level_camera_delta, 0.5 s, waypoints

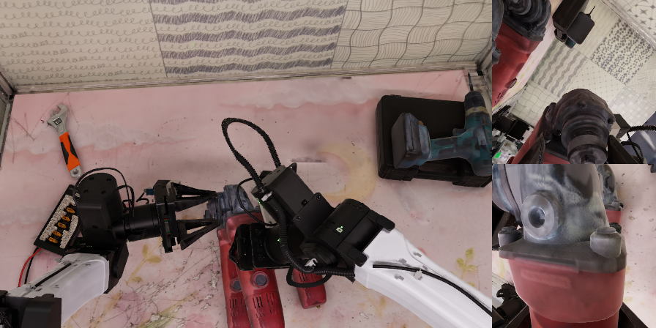R 12 727 217, -48 87 11, 87 46 16, 66. L -59 730 294, 97 9 23, -6 -81 58, 53. Camera 899, 0 89 46, 100 0 0

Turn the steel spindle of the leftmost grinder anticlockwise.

R502502497500499499460 L458495489501501500508
